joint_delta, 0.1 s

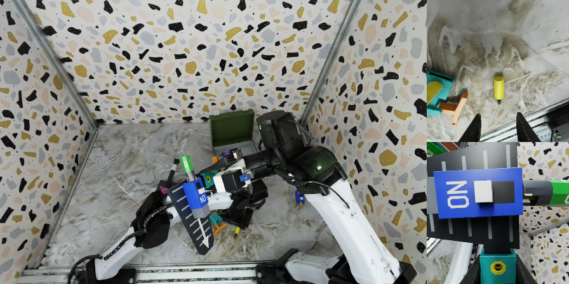R joints 34 71 100 -66 -55 -71, 134 -50 449, -6 93 -36, 75 27 60, 34. L joints -68 139 125 -73 7 -42, 164 -150 68, -8 -9 -99, -44 -89 11, 36. Camera -119 -55 884, 64 -2 -77, -3 -100 0

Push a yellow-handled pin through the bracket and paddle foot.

R500500500500500500466 L473576607443447476500
